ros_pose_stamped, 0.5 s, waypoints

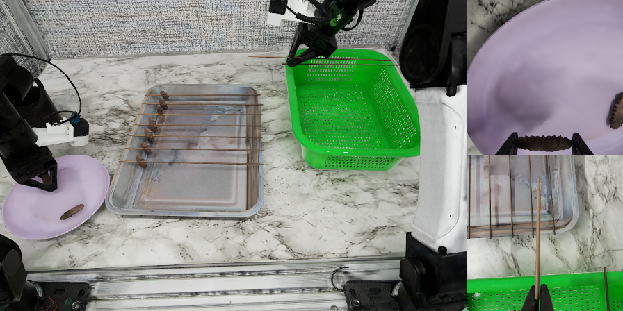R 446 -158 164, 6 53 -84, 99 -11 0, 2. L 223 344 47, -2 0 -100, -73 -68 1, 45. Camera -124 -39 500, 66 2 -75, 0 -100 -2
right_pose: {position: {x: 0.4456, y: -0.1577, z: 0.1643}, orientation: {x: -0.713, y: -0.642, z: -0.209, w: 0.186}}
right_gripper: {position: 0.0015}
left_pose: {position: {x: 0.2225, y: 0.3440, z: 0.0472}, orientation: {x: 0.917, y: -0.400, z: -0.008, w: 0.002}}
left_gripper: {position: 0.0446}

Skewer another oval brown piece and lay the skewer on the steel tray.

right_pose: {position: {x: 0.3990, y: -0.0447, z: 0.1694}, orientation: {x: -0.753, y: -0.593, z: -0.174, w: 0.227}}
right_gripper: {position: 0.0000}
left_pose: {position: {x: 0.2775, y: 0.3087, z: 0.1156}, orientation: {x: 0.785, y: -0.575, z: 0.135, w: -0.186}}
left_gripper: {position: 0.0434}
